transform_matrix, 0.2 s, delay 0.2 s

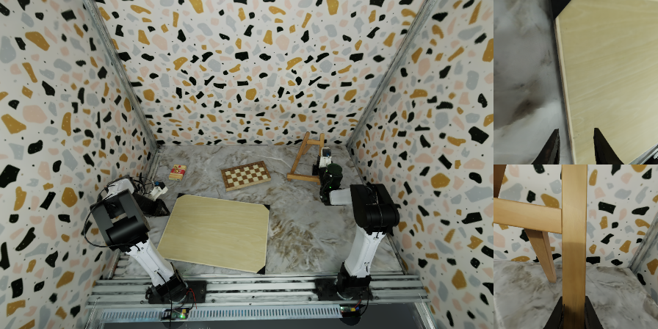R 532 -314 147, 99 -11 -9, -10 -98 15, 18. L 293 410 52, 8 -46 -89, -21 -88 43, 31. Camera -117 75 888, 63 -3 -77, -2 -100 2
right matrix: 0.110 -0.095 0.989 0.532 0.138 -0.984 -0.110 -0.314 0.984 0.148 -0.095 0.147; gripper: 0.018
left matrix: 0.974 -0.211 0.083 0.293 -0.151 -0.877 -0.455 0.410 0.169 0.431 -0.886 0.052; gripper: 0.031

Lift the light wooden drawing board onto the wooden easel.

right matrix: 0.110 -0.095 0.989 0.532 0.133 -0.985 -0.110 -0.314 0.985 0.144 -0.096 0.146; gripper: 0.041
left gripper: 0.030
